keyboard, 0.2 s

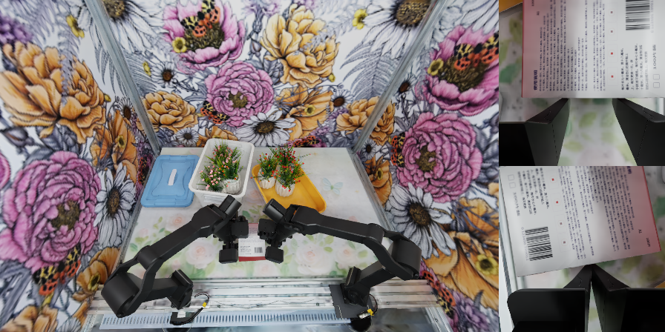R 88 800 314, -38 92 6, 16 0 99, 0. L -31 796 310, 36 93 7, 3 7 -100, 45. Camera 882, 2 76 65, 100 -2 0

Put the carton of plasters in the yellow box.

R> d31 r20 w11 q4 L> d31 r20 w3 q4 x1
